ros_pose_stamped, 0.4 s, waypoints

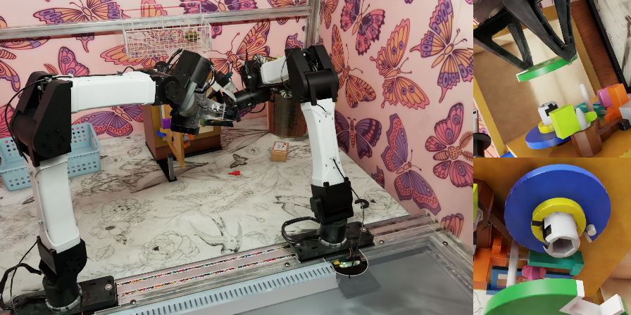R 424 -105 196, 7 96 -29, 97 1 25, 71. L 307 -44 265, 80 -27 -53, -44 33 -83, 82. Camera -685 148 715, 82 -26 -51, -30 -95 0
right_pose: {position: {x: 0.4237, y: -0.1054, z: 0.1957}, orientation: {x: -0.509, y: -0.619, z: -0.488, w: 0.345}}
right_gripper: {position: 0.0712}
left_pose: {position: {x: 0.3069, y: -0.0435, z: 0.2652}, orientation: {x: -0.446, y: 0.753, z: -0.367, w: 0.316}}
left_gripper: {position: 0.0820}

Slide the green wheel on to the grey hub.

right_pose: {position: {x: 0.4197, y: -0.0854, z: 0.2118}, orientation: {x: -0.488, y: -0.618, z: -0.499, w: 0.362}}
right_gripper: {position: 0.0309}
left_pose: {position: {x: 0.3064, y: -0.0431, z: 0.2651}, orientation: {x: -0.442, y: 0.755, z: -0.371, w: 0.312}}
left_gripper: {position: 0.0816}
